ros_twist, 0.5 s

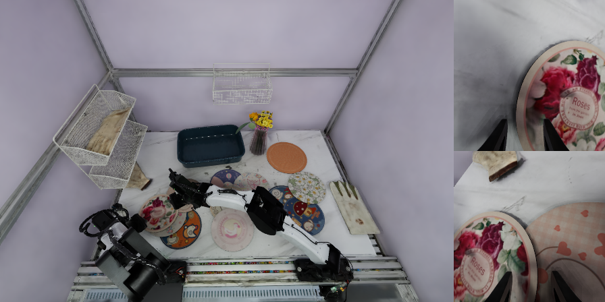R 289 286 28, 29 61 -74, 63 -70 -33, 40. L 179 417 22, 52 -3 -85, 53 -77 35, 34. Camera -131 58 877, 64 -1 -77, -2 -100 0

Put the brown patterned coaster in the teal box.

right_twist: {linear: {x: 0.001, y: 0.000, z: -0.011}, angular: {x: 0.00, y: 0.00, z: 0.00}}
right_gripper: {position: 0.039}
left_twist: {linear: {x: 0.001, y: -0.001, z: -0.009}, angular: {x: 0.00, y: 0.00, z: 0.00}}
left_gripper: {position: 0.034}
